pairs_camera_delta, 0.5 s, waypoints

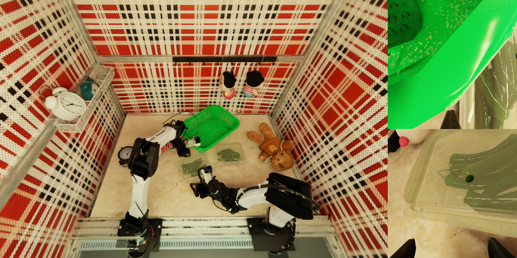R 17 294 843, -67 -8 74, 75 -2 67, 72. L -31 165 946, 45 68 58, 28 51 -81, 0. Camera 880, 1 -64 -77

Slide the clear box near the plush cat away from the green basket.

R: position x=+0 y=-16 z=+16 rotation rx=+0.5 ry=+0.3 rz=+1.4 grip=-1 | L: position x=+2 y=+2 z=-2 rotation rx=+4.3 ry=-0.6 rz=-0.3
